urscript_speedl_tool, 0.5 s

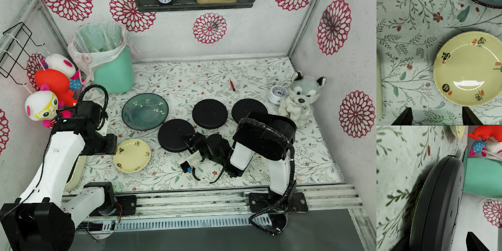R -25 799 440, -75 35 55, -28 -94 21, 55. L -312 716 368, -1 97 24, 100 1 2, 54. Camera 832, -2 84 55, 100 2 0

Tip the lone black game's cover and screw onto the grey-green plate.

speedl(in_tool([0.000, 0.008, -0.001, 0.00, 0.00, 0.00]), a=5) # right
rq_move(220) # right
speedl(in_tool([0.000, 0.000, 0.000, 0.00, 0.00, 0.00]), a=5) # left
rq_move(101) # left
